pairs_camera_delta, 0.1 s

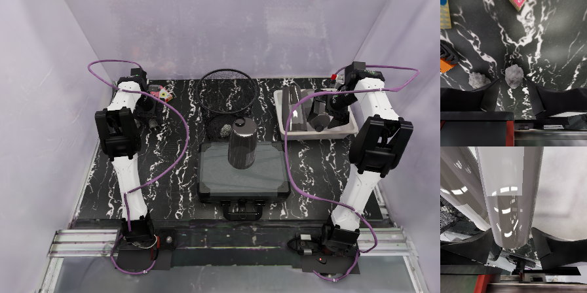R 390 -99 917, -24 26 94, 95 27 17, 91. L -299 -110 1036, 6 30 95, 99 8 -8, 66. Camera 855, -2 -51 -86

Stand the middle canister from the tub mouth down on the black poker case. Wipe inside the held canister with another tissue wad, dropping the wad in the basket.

R: position x=-3 y=+3 z=+4 rotation rx=-0.3 ry=+0.4 rz=-0.2 | L: position x=-1 y=-4 z=+0 rotation rx=+0.7 ry=-0.1 rz=+0.8 grip=-1
